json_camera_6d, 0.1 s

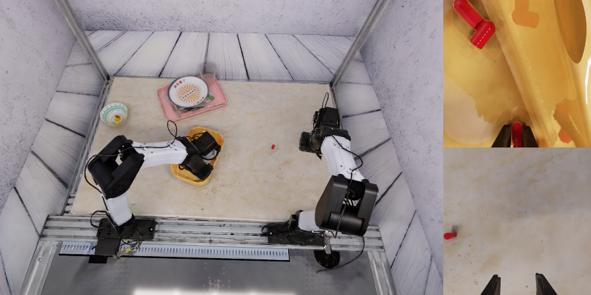R 336 -9 956, 7 8 99, 98 18 -9, 29. L -71 106 1006, 19 42 89, 74 53 -41, 8. Camera 951, 1 -48 -87
{"right": {"position": [0.336, -0.009, 0.956], "rotation": [0.183, -0.981, 0.070, 0.980, 0.177, -0.089], "gripper": 0.029}, "left": {"position": [-0.071, 0.106, 1.006], "rotation": [0.643, -0.736, 0.213, 0.743, 0.531, -0.407], "gripper": 0.008}}

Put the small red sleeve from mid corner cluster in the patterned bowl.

{"right": {"position": [0.336, -0.009, 0.956], "rotation": [0.183, -0.981, 0.069, 0.980, 0.177, -0.087], "gripper": 0.030}, "left": {"position": [-0.074, 0.103, 0.997], "rotation": [0.644, -0.732, 0.223, 0.744, 0.531, -0.406], "gripper": 0.003}}
